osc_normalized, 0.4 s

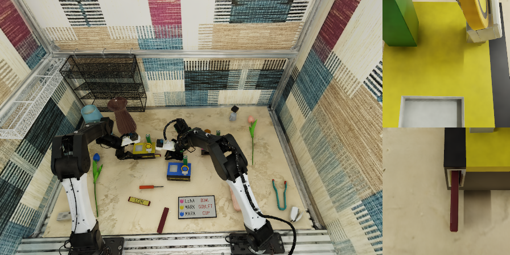R 394 58 14, -6 68 -73, 100 5 -4, 15. L 427 222 31, 4 -67 -74, -100 -5 -1, 77. Camera -116 -60 887, 62 -1 -78, -3 -100 -1

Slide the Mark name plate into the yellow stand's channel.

[0.002, -0.006, -0.004, 0.014, -0.001, -0.005, 0.78, 0.000, 0.000, 0.000, 0.000, 0.000, 0.000, -0.56]
